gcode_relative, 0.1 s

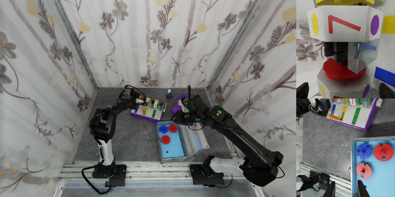R 215 -86 295, 36 49 -80, 5 -86 -50, 31. L 497 149 118, 63 -34 -70, -67 22 -71, 96. Camera -127 73 901, 63 -1 -77, -1 -100 1

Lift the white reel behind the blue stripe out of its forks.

T1 G91 G1 X0.0 Y0.0 Z0.0 A0.0 B0.0 C0.0 S32.1
T2 G91 G1 X1.3 Y0.2 Z-1.3 A0.0 B0.0 C0.0 S96.2
